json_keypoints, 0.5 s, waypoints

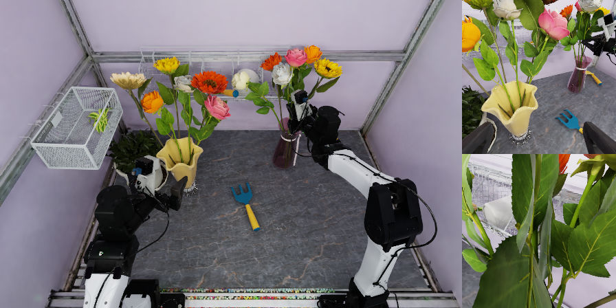R 565 -136 305, 91 42 -4, 42 -88 24, 4. L 260 233 324, 90 -40 -15, -40 -92 1, 88. Camera -139 64 889, 64 0 -77, 0 -100 0
{"right": {"points": [455.9, -185.9, 309.9, 559.9, -125.4, 301.9, 569.7, -146.1, 307.5]}, "left": {"points": [151.4, 280.5, 342.6, 238.2, 183.1, 324.8, 281.7, 282.4, 324.0]}}

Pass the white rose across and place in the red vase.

{"right": {"points": [458.5, -187.1, 289.7, 560.3, -123.7, 278.7, 569.6, -141.0, 282.7]}, "left": {"points": [151.5, 280.5, 342.6, 238.2, 183.0, 324.8, 281.9, 282.5, 324.0]}}
